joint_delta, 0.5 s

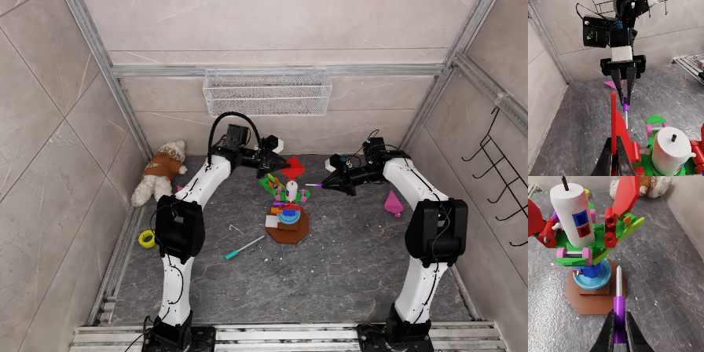R joints 4 115 97 -57 -56 -73, 424 -147 195, 12 84 -53, 99 -12 4, 10. L joints -18 123 112 -28 69 48, 445 -10 273, -4 -97 -23, -98 8 -17, 2. Camera -122 67 897, 64 -1 -77, -1 -100 0

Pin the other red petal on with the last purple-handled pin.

R532511529481490526490 L500500500500500500498
